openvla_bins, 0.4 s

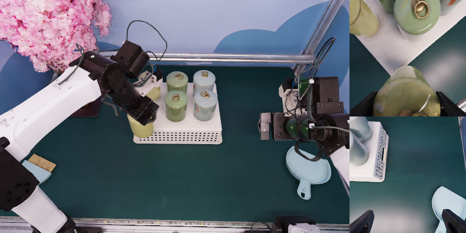R 288 23 633, 0 0 100, 100 -3 0, 93. L -96 -16 683, 23 32 92, 77 53 -37, 80. Camera 751, 0 -60 -80

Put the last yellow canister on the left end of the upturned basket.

130 128 128 129 130 129 255 131 89 171 130 119 112 108
